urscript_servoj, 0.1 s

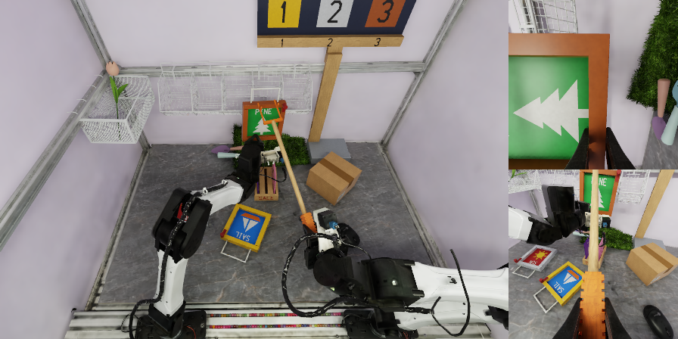R joints 85 55 51 -33 61 34, 176 -82 283, 91 28 -31, 29 -96 1, 21. L joints -36 117 81 33 -26 92, 551 52 236, 99 -10 -8, -7 6 -100, 16. Camera -117 64 877, 63 -1 -77, -1 -100 0
servoj([1.4859, 0.9643, 0.8853, -0.5837, 1.0700, 0.5905]) # right
rq_move(196) # right
servoj([-0.6279, 2.0380, 1.4051, 0.5760, -0.4458, 1.5992]) # left
rq_move(211) # left

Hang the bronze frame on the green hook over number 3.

servoj([1.4859, 0.9641, 0.8853, -0.5837, 1.0682, 0.5903]) # right
rq_move(255) # right
servoj([-0.6364, 2.0301, 1.4263, 0.6275, -0.4345, 1.5863]) # left
rq_move(255) # left
